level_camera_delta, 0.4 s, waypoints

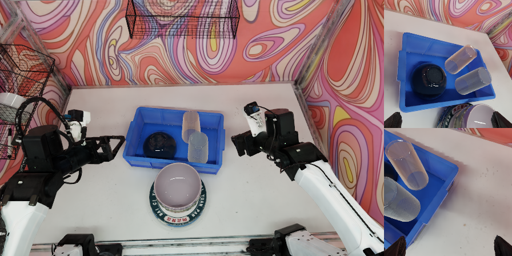R 173 638 405, -31 67 67, 91 -1 42, 87. L -240 581 349, 50 47 72, 83 -50 -25, 90. Camera 848, 0 83 56, 100 0 0

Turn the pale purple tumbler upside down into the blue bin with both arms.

R516491494503499503501 L500500500500500500501
